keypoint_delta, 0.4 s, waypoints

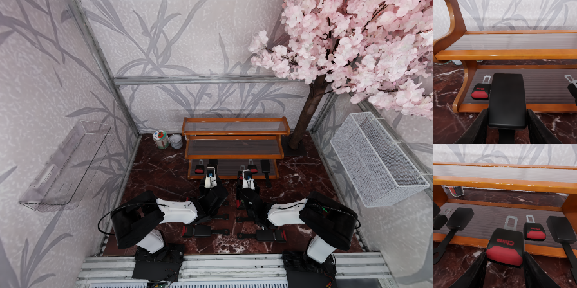R 121 803 430, -11 32 94, 99 -1 12, 47. L -31 777 431, 0 31 95, 100 1 0, 46. Camera 905, -1 77 63, 100 1 0

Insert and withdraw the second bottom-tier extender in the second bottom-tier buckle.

R500495502553491511463492498 L500500500451500500543500500
